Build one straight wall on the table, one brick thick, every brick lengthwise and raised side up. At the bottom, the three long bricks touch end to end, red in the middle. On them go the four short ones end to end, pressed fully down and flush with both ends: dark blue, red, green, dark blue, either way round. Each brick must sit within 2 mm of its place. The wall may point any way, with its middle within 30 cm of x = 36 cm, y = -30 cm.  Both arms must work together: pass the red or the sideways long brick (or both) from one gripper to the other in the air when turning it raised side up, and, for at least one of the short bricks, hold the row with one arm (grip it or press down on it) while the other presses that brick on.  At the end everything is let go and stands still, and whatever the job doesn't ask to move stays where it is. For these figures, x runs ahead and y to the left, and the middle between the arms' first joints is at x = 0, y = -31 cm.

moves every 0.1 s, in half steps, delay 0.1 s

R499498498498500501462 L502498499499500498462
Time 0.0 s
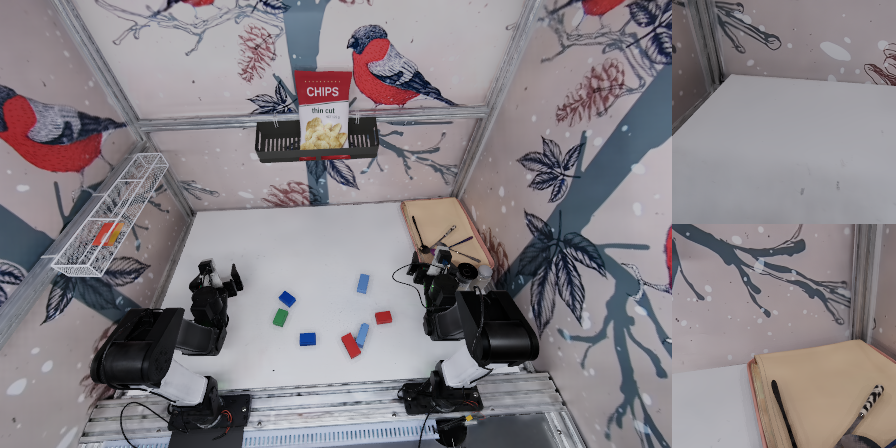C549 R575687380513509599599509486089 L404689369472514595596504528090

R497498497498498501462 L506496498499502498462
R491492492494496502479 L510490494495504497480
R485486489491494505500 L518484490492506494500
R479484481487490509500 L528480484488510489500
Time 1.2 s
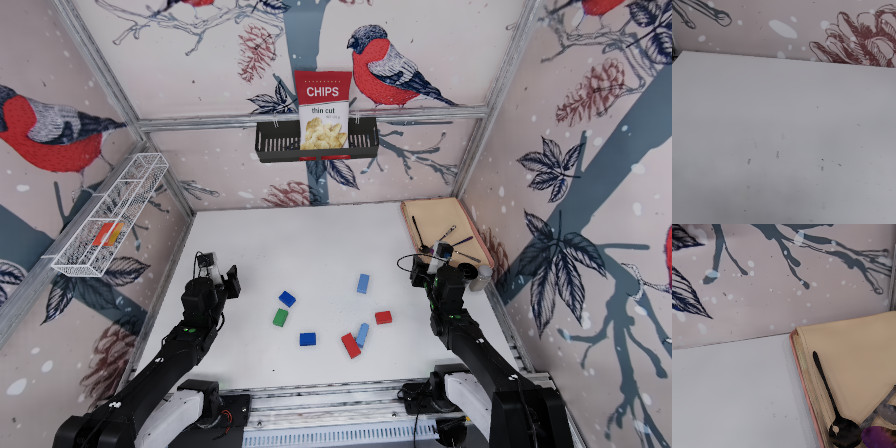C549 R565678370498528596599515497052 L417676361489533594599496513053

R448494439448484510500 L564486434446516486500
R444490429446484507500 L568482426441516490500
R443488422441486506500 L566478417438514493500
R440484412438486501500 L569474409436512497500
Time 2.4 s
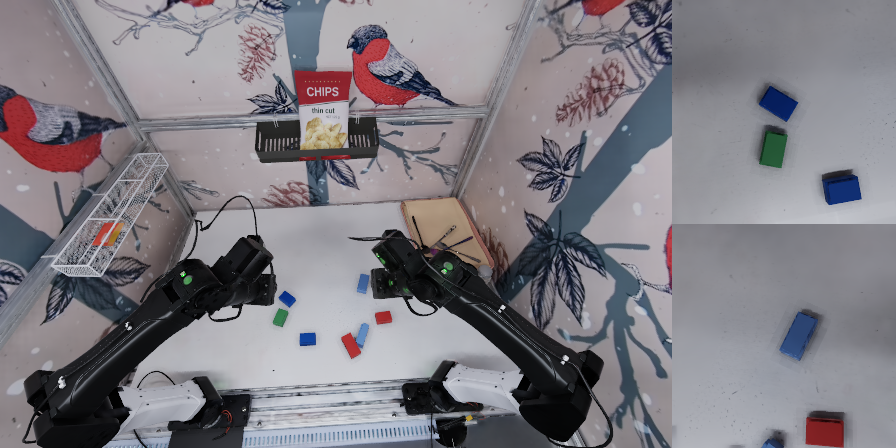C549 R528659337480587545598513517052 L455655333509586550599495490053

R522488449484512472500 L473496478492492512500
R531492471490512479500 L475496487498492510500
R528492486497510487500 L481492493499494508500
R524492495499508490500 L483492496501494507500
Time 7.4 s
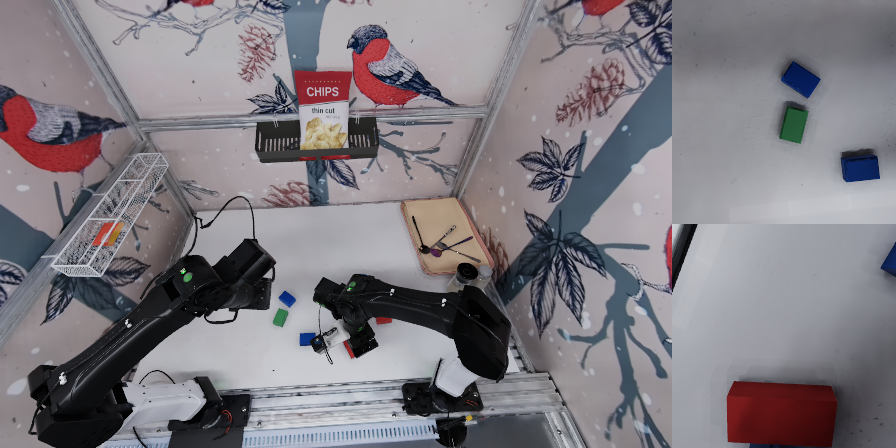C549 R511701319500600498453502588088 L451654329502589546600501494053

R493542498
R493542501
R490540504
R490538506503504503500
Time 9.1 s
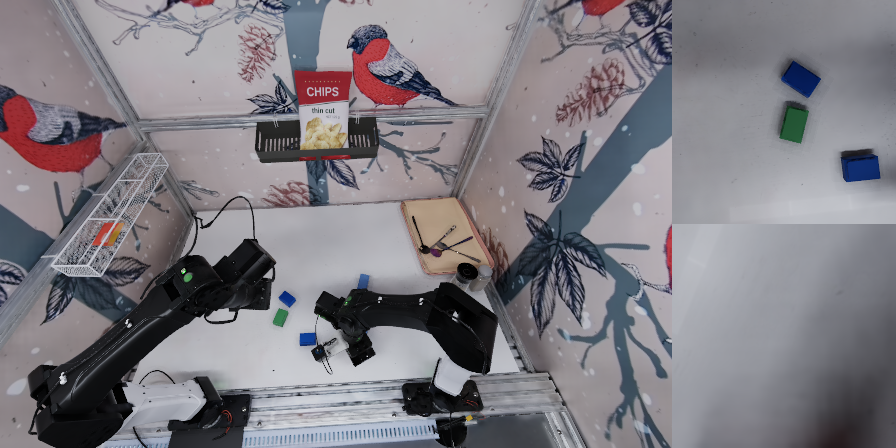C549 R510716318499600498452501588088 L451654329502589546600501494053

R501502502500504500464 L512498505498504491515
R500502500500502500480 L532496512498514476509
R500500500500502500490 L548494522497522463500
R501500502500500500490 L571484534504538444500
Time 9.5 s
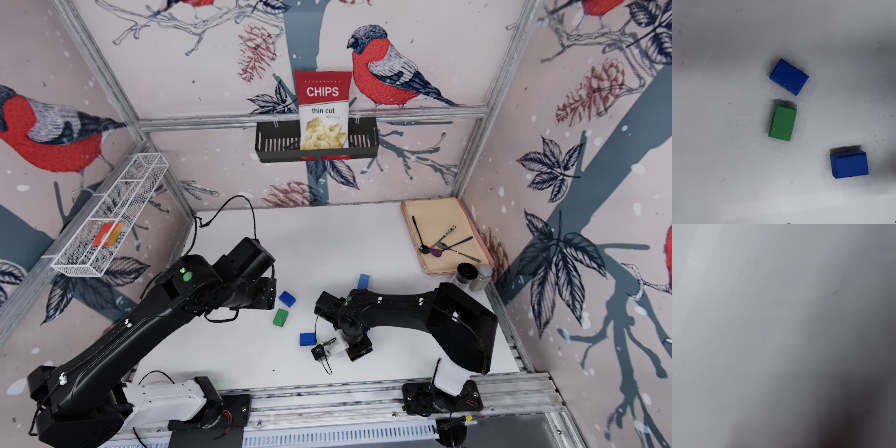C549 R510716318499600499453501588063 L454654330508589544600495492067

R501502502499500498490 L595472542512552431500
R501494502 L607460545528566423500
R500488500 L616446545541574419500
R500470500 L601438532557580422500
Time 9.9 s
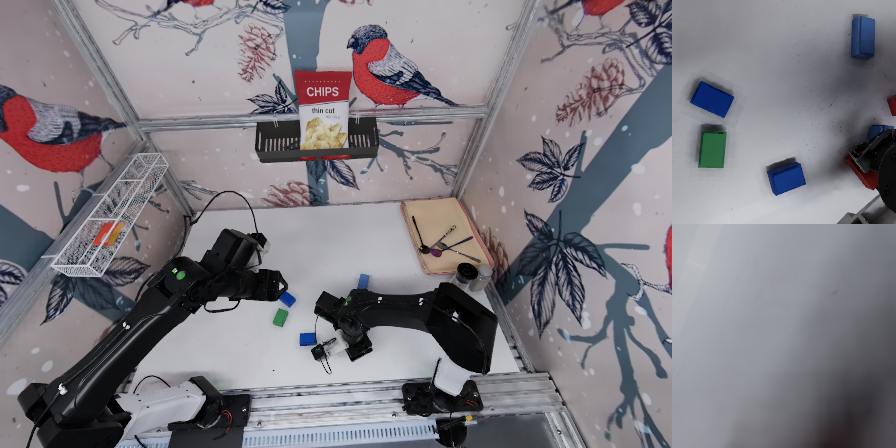C549 R510716318499600499454501589063 L462655335541581541591466476067

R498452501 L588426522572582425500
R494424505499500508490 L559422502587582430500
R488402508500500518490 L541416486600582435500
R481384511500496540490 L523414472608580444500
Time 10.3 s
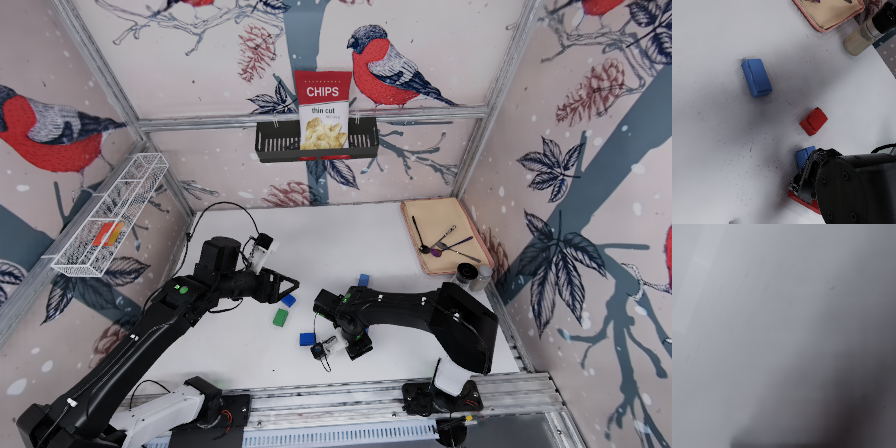C549 R510712318500600497454502589063 L470655338577552538563449441067

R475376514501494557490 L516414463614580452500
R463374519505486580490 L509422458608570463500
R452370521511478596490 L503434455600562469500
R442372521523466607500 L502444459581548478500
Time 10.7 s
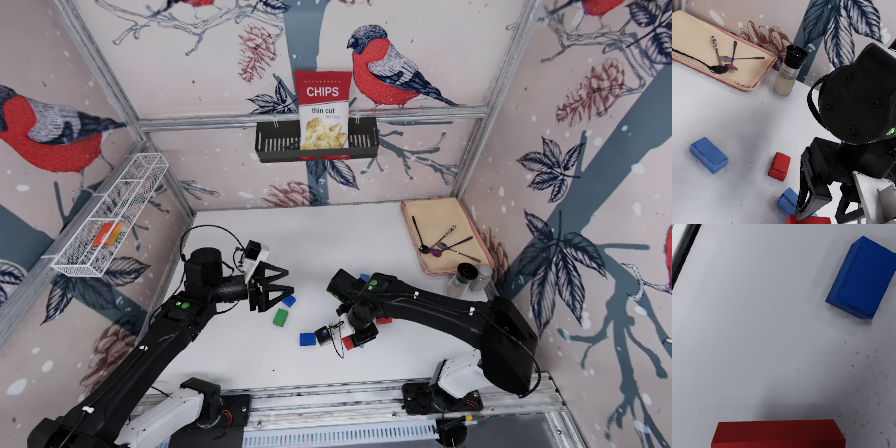C549 R507695321472596499456488589054 L471650335595518525530470410067

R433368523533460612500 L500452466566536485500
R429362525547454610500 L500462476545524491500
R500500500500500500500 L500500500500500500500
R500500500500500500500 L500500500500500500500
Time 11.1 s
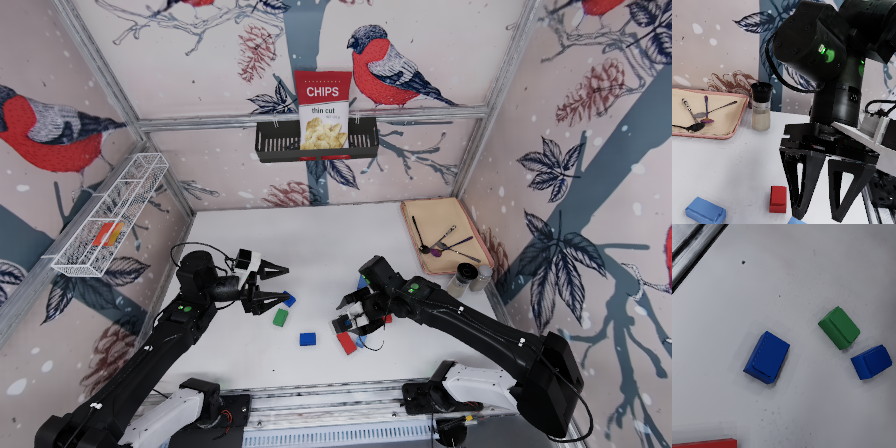C549 R502681325432574504460459582052 L471645331599506514514493401067

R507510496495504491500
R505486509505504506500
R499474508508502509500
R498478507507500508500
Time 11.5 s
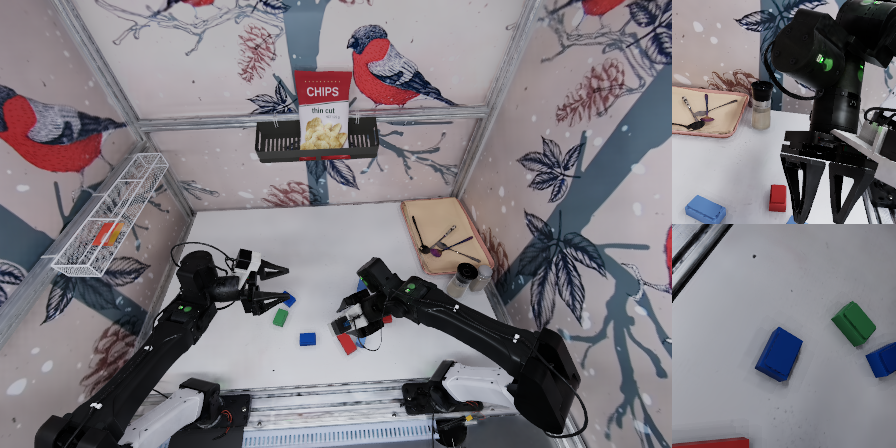C549 R503685324436577501458465584052 L471645331599506514515492401067

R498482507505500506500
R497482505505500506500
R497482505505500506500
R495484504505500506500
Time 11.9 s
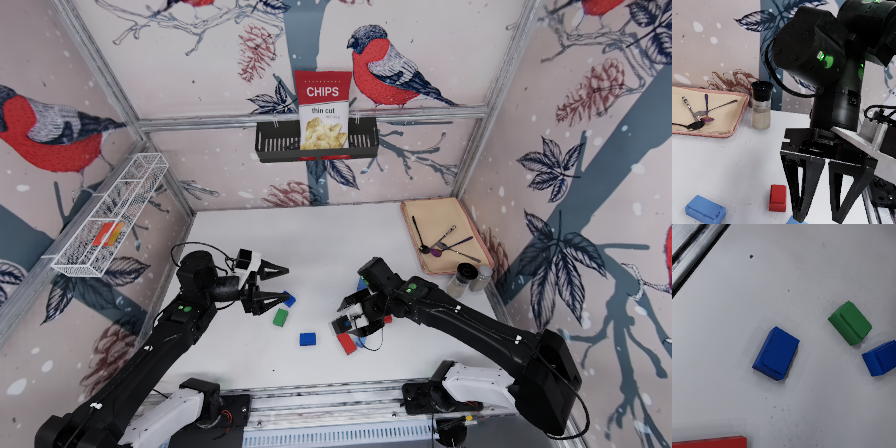C549 R503684324436577502459464584052 L471645331599506514515492401067

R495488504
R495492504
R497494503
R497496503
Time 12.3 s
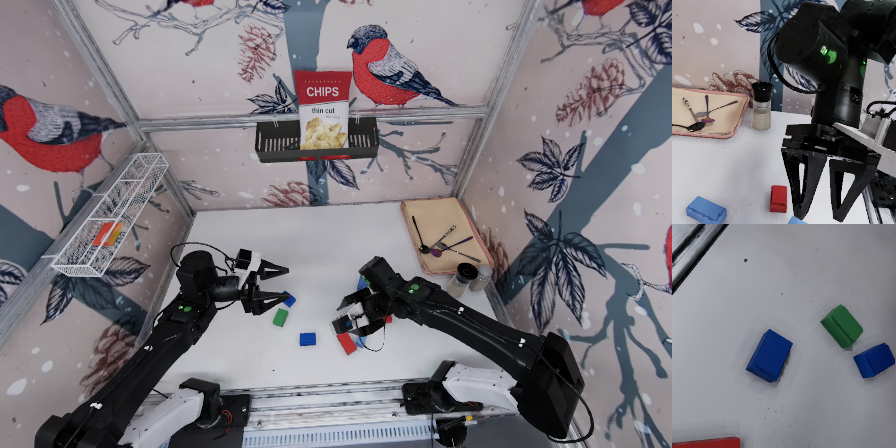C549 R503683324435576503459462583052 L471645331599506514515492401067

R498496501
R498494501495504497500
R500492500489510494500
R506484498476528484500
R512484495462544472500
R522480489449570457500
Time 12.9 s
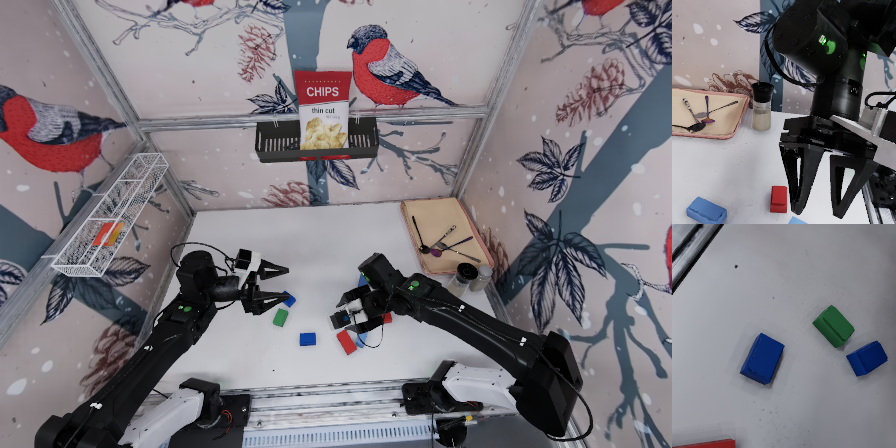C549 R502680325435576503463464585052 L471645331599506514515493401067

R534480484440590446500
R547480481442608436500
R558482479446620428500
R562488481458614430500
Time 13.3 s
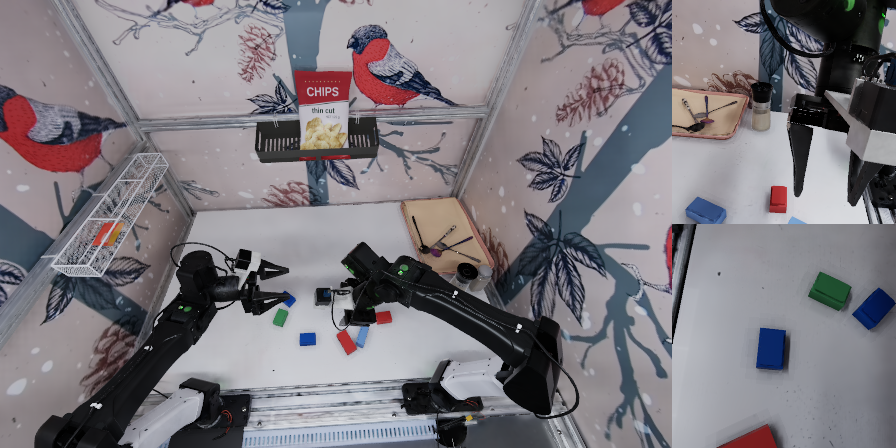C549 R502671324452588504495493600052 L471645331599506514514493401067

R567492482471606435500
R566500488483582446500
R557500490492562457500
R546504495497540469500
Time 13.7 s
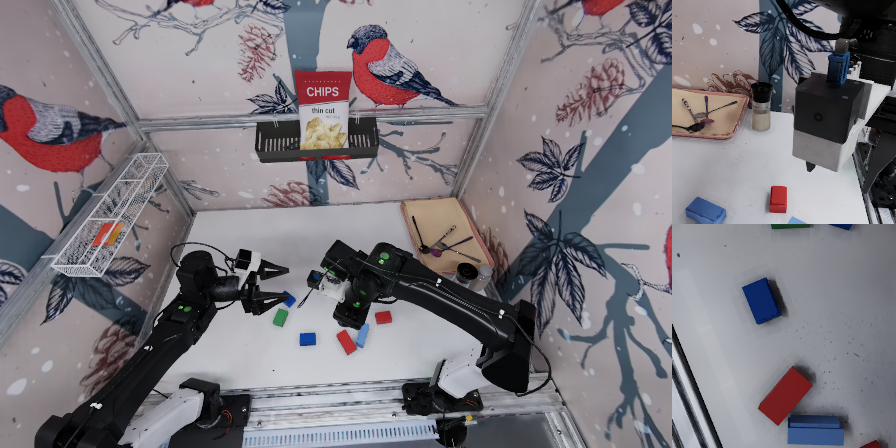C549 R506668321476597505539505592052 L471645331599506514514493401067

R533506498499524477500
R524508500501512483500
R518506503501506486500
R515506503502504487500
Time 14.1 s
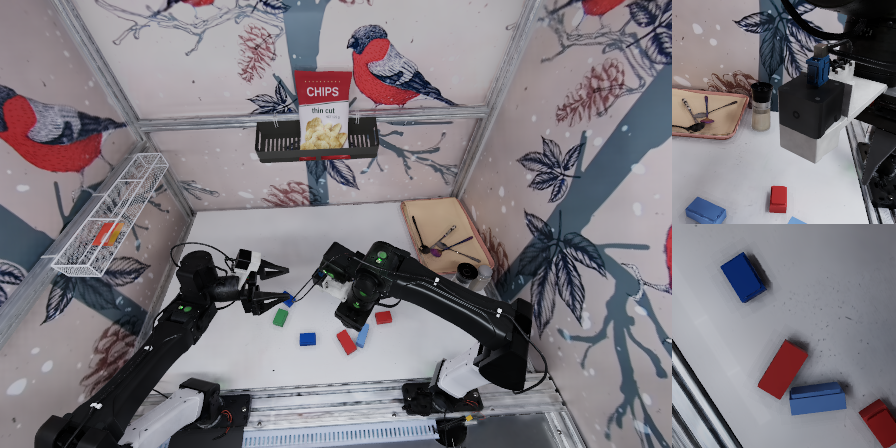C549 R509668320483598505550504587052 L471645331599506514514493401067

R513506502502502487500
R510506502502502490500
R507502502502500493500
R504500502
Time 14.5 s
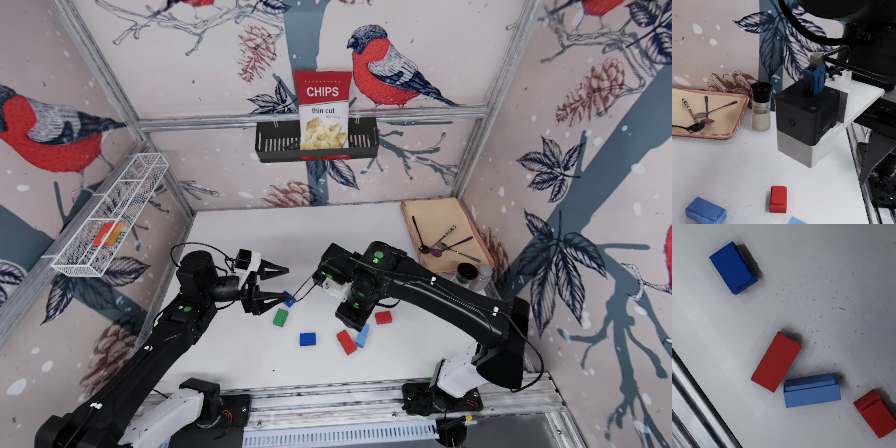C549 R510668320487599506551502586052 L471645331599506514514493401067

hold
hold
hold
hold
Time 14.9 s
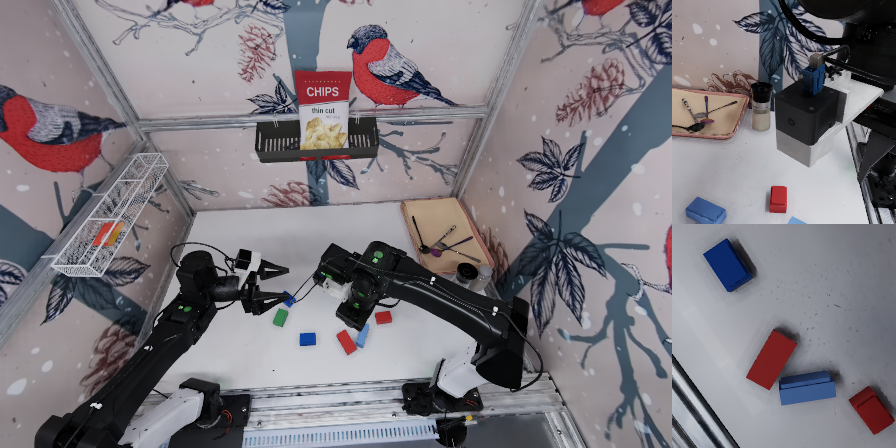C549 R511668321488599507551500586052 L471645331599506514514493401067

R496510501498504501494
R494520502497508500494
R488548505495522497500
R482578507490532495500
R475614511488548492500
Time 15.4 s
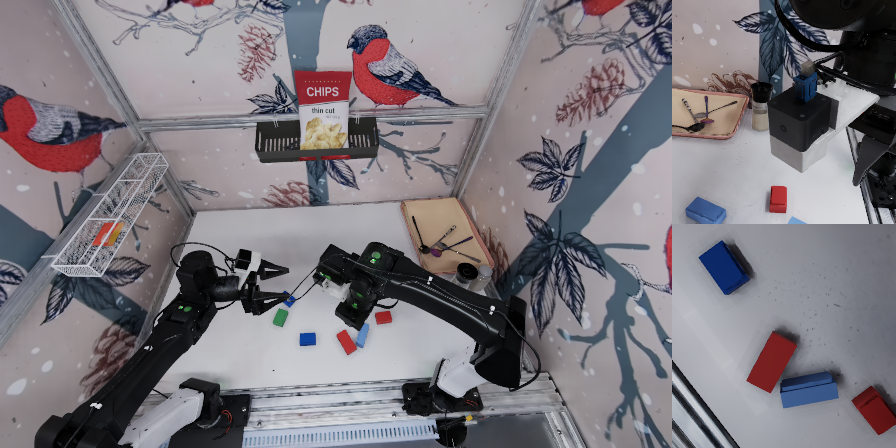C549 R510671321490599506556501583047 L471645331599506514514493401067

R468632515488558492500
R466626516490560495500
R468612515493558498500
R474578509496546501500
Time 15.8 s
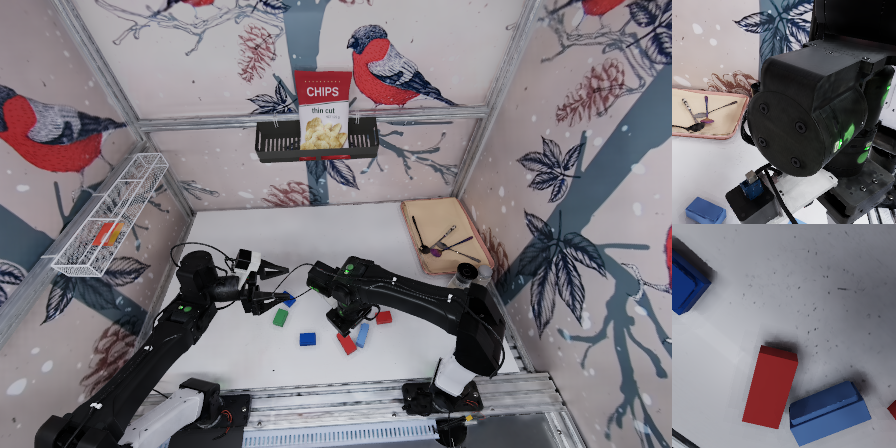C549 R507690322499600501575500567047 L471645331599506514514493401067

R480556507497534503500
R487532503498522504500
R496520498498512501500
R502514496498508501500
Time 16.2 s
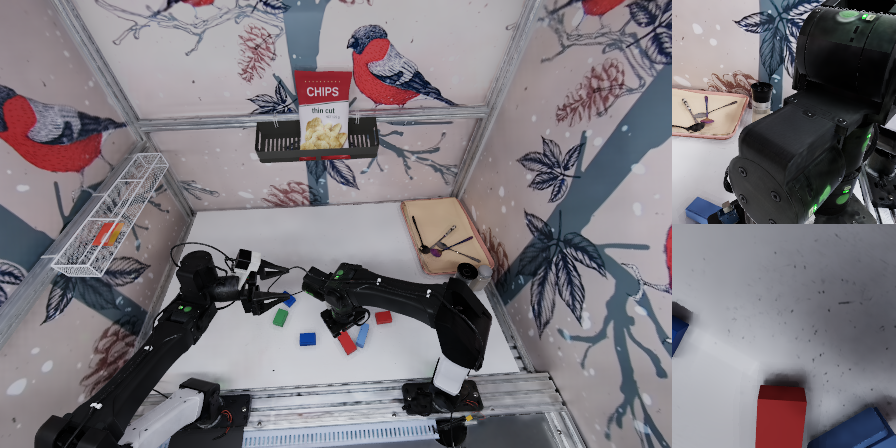C549 R504698324499600501584500554047 L471645331599506514514493401067

R506514495
R508514493
R508512493
R506508495
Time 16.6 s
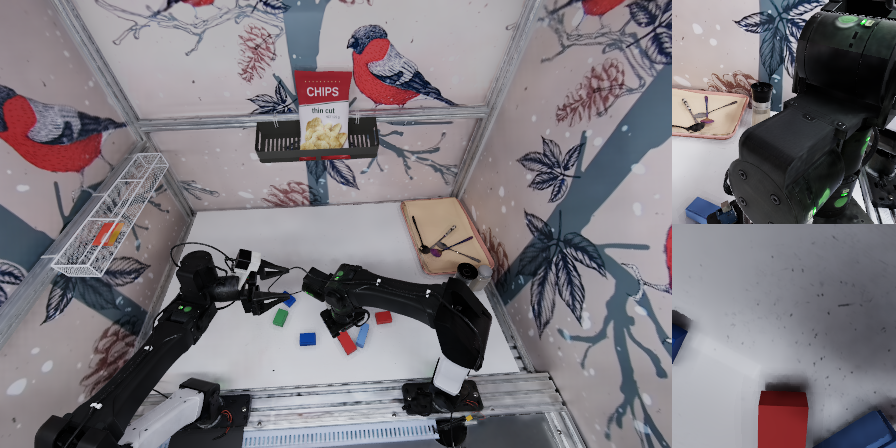C549 R504699324499600501586501552047 L471645331599506514514493401067

R502502496
R502502499
hold
hold
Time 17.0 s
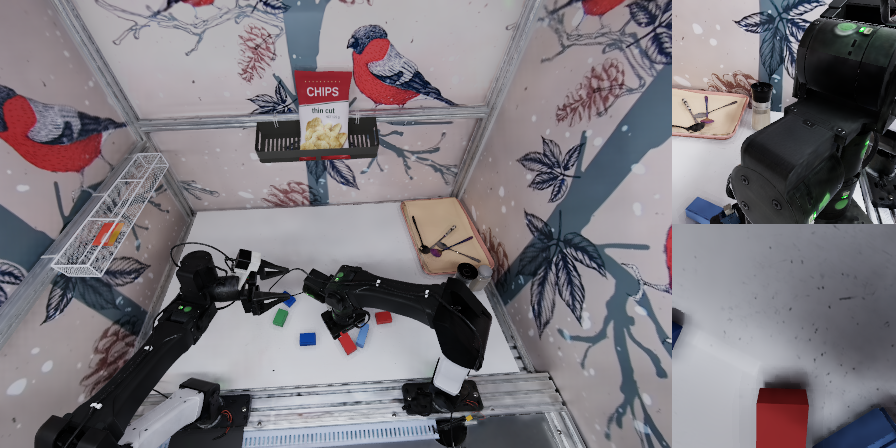C549 R504700323499600500586501551047 L471645331599506514514493401067

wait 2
R500502500
R500506500
R500516500
R501524502
R498534501
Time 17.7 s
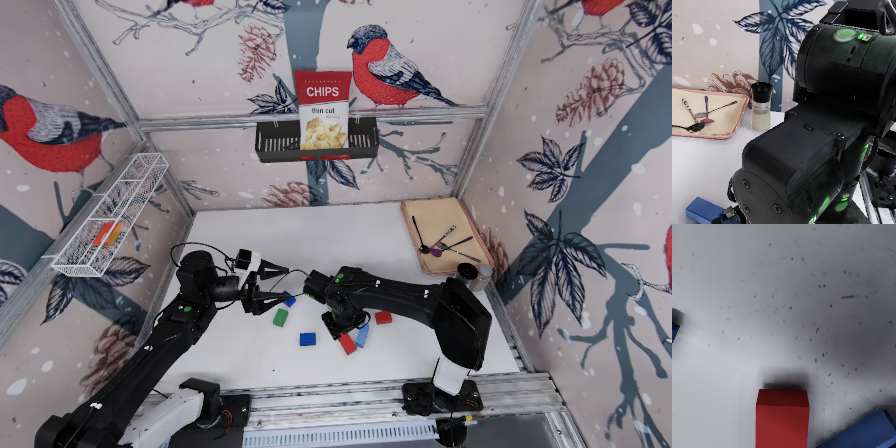C549 R505701323499600500586501551047 L471645331599506514514493401067

R497538503
R495542504500498500500
R494544505
R493546504
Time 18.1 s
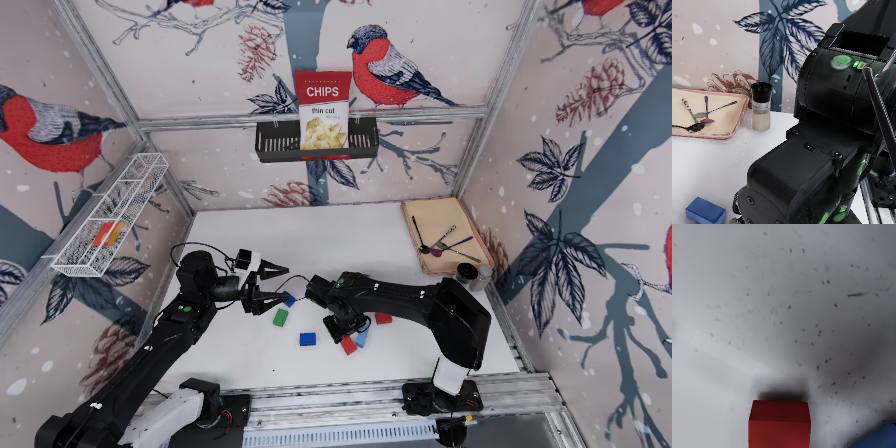C549 R505706322499600500586501552047 L471645331599506514514493401067

R493544504
R493538504
R494534505
R495530504
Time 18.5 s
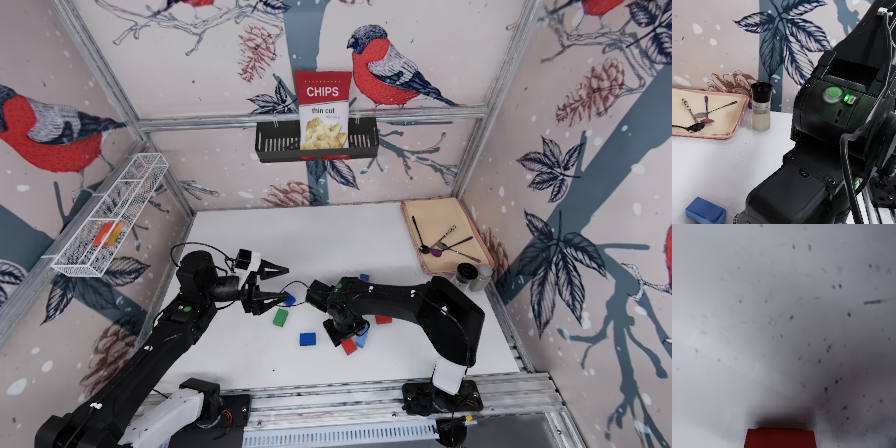C549 R505712322499600499586501552047 L471645331599506514514493401067

R497528503
R497522503
R497518503
R497514503
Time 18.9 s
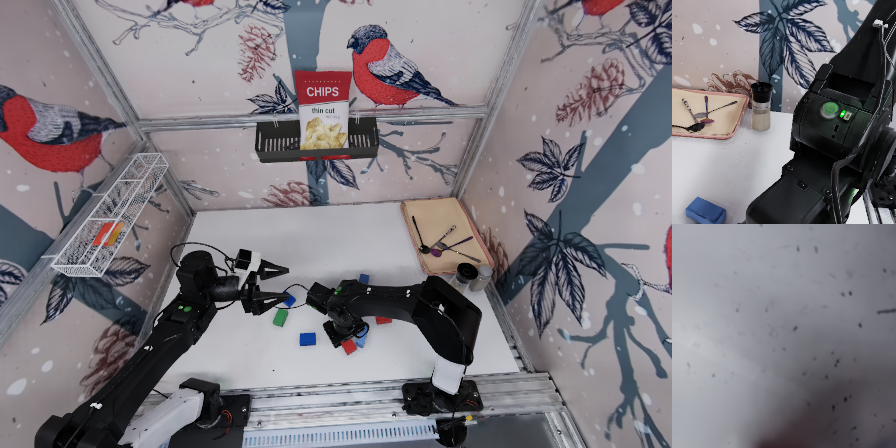C549 R505715322499600500586501552047 L471645331599506514514493401067

R500512500
R500510500
R503510500
R503510500
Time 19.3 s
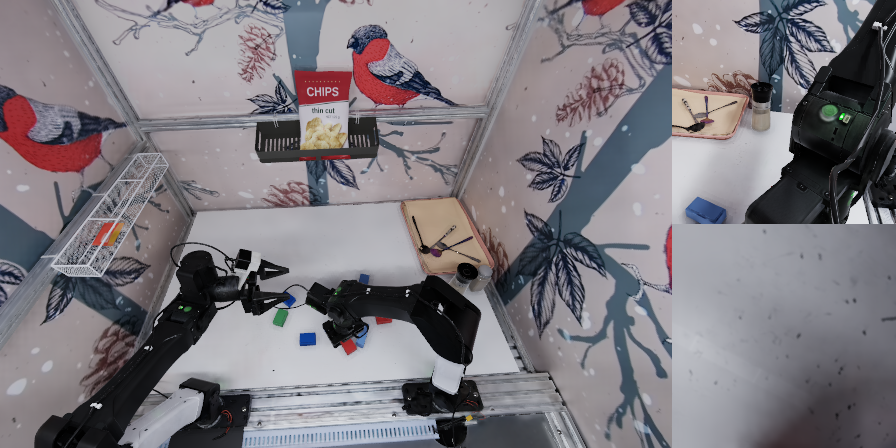C549 R504715323498600500586502552047 L471645331599506514514493401067

R503510500
R502508499
hold
hold
hold
